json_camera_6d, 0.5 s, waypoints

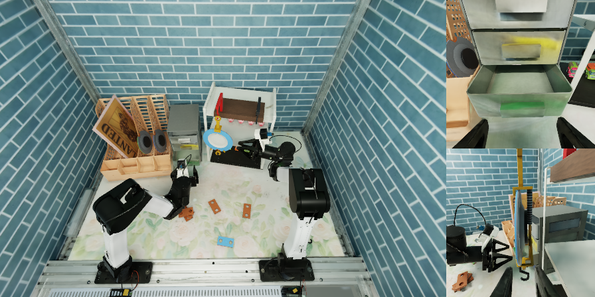R 73 -10 845, -97 -23 6, 21 -72 66, 26. L -175 94 955, -6 -63 77, 100 -5 3, 73. Camera 894, 1 -64 -77
{"right": {"position": [0.073, -0.010, 0.845], "rotation": [0.109, -0.650, -0.752, 0.213, -0.724, 0.656], "gripper": 0.026}, "left": {"position": [-0.175, 0.094, 0.955], "rotation": [-0.018, -0.775, -0.632, 0.998, -0.050, 0.034], "gripper": 0.073}}

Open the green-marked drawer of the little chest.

{"right": {"position": [0.073, -0.010, 0.846], "rotation": [0.109, -0.644, -0.757, 0.212, -0.729, 0.651], "gripper": 0.026}, "left": {"position": [-0.177, 0.081, 0.973], "rotation": [-0.018, -0.782, -0.623, 0.998, -0.051, 0.035], "gripper": 0.072}}
